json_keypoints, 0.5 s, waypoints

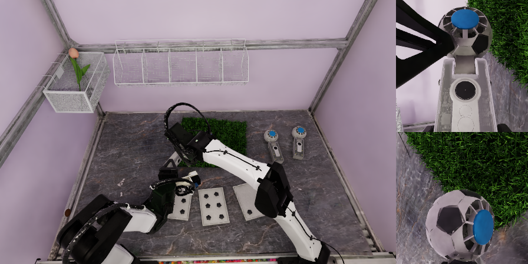R 405 114 132, 57 16 -81, -61 -57 -55, 18. L 343 166 114, 98 -5 -21, -22 -4 -98, 46. Camera -120 67 878, 64 -1 -77, -2 -100 -1
{"right": {"points": [336.9, 95.1, 228.9, 416.8, 124.9, 142.5, 393.8, 103.5, 122.0]}, "left": {"points": [225.8, 171.7, 140.3, 335.6, 164.4, 82.1, 350.1, 167.0, 146.9]}}

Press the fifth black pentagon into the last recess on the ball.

{"right": {"points": [348.9, 94.3, 214.6, 427.1, 122.3, 126.5, 407.9, 104.4, 109.4]}, "left": {"points": [225.7, 171.7, 140.1, 340.5, 165.4, 104.3, 345.0, 166.2, 124.2]}}
